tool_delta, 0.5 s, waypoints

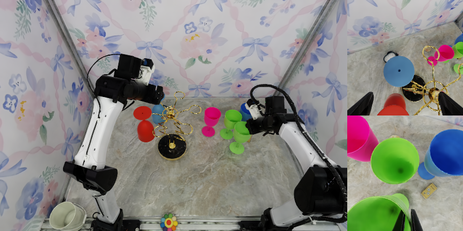R 346 716 510, -18 83 53, 95 1 32, 10. L -92 521 532, 33 70 63, 91 -7 -40, 92. Camera 902, -1 78 62, 100 1 0

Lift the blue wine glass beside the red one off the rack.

R496500509500501499490 L491489546506494504501
